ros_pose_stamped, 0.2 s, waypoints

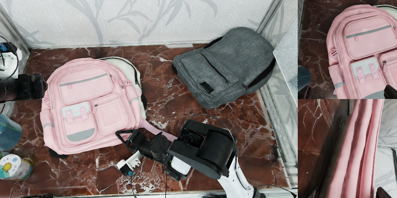R 242 77 53, 48 86 -19, 8 18 98, 73. L 329 325 284, 56 2 -83, 4 -100 0, 89. Camera -7 -26 789, 48 0 -87, -4 -100 -2
right_pose: {position: {x: 0.2420, y: 0.0769, z: 0.0527}, orientation: {x: 0.187, y: 0.749, z: 0.614, w: 0.165}}
right_gripper: {position: 0.0730}
left_pose: {position: {x: 0.3291, y: 0.3252, z: 0.2843}, orientation: {x: -0.956, y: -0.017, z: -0.291, w: 0.004}}
left_gripper: {position: 0.0894}

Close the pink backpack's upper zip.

right_pose: {position: {x: 0.2523, y: 0.0680, z: 0.0547}, orientation: {x: 0.209, y: 0.741, z: 0.616, w: 0.170}}
right_gripper: {position: 0.0742}
left_pose: {position: {x: 0.3291, y: 0.3251, z: 0.2846}, orientation: {x: -0.956, y: -0.017, z: -0.292, w: 0.004}}
left_gripper: {position: 0.0890}
